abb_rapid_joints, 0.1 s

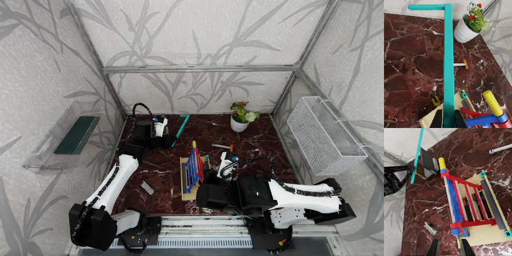R joints 89 82 93 -74 47 98, 127 -10 323, 74 29 -60, -11 -83 -54, 22. L joints -12 71 60 -25 31 -16, 336 144 258, 57 -65 -50, -41 -76 51, 11. Camera -119 46 888, 64 1 -77, 0 -100 -1
T_ROB_R: MoveAbsJ [88.7,81.9,92.7,-74.4,47.2,98.3], vmax, fine, tool0;
T_ROB_R: g_MoveTo 21.6;
T_ROB_L: MoveAbsJ [-12.1,70.9,59.5,-24.5,31.2,-15.8], vmax, fine, tool0;
T_ROB_L: g_MoveTo 11.4;

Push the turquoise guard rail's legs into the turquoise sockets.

T_ROB_R: MoveAbsJ [74.8,79.9,97.7,-69.4,43.9,90.6], vmax, fine, tool0;
T_ROB_R: g_MoveTo 22.0;
T_ROB_L: MoveAbsJ [-21.3,76.2,69.6,-18.7,35.5,-22.9], vmax, fine, tool0;
T_ROB_L: g_MoveTo 0.0;
